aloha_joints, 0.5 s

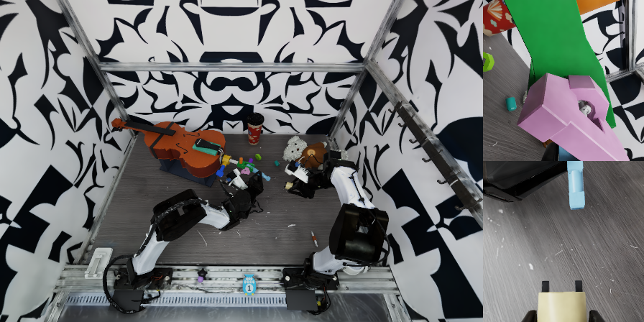R joints -12 88 67 -62 -41 -74, 305 -254 154, 23 62 -75, 91 -41 -7, 33. L joints -59 127 65 65 -36 -66, 369 -120 150, 92 -39 2, -17 -35 92, 13. Camera -137 -39 897, 61 -1 -79, 0 -100 1
[-1.023, 2.213, 1.128, 1.137, -0.634, -1.154, 0.15, -0.203, 1.539, 1.176, -1.090, -0.716, -1.284, 0.37]

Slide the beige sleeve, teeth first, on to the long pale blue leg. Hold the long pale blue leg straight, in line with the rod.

[-1.034, 2.167, 1.135, 1.057, -0.652, -1.342, 0.00, -0.120, 1.559, 1.180, -0.935, -0.803, -1.193, 0.00]
